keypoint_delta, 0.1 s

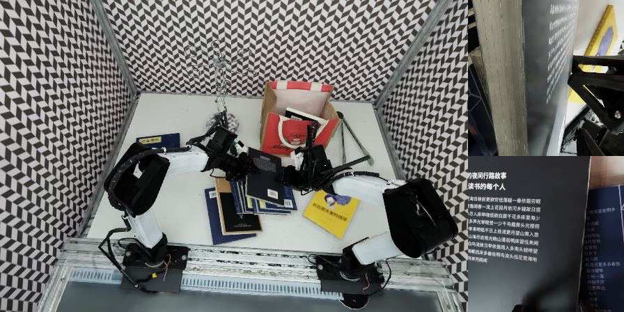R 171 813 436, -54 77 35, 82 58 -2, 32. L 71 779 441, 78 62 -1, 62 -78 7, 35. Camera 867, 0 83 55, 100 0 0

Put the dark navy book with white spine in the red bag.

R486489505490491500496499502 L496501501489511501532462506
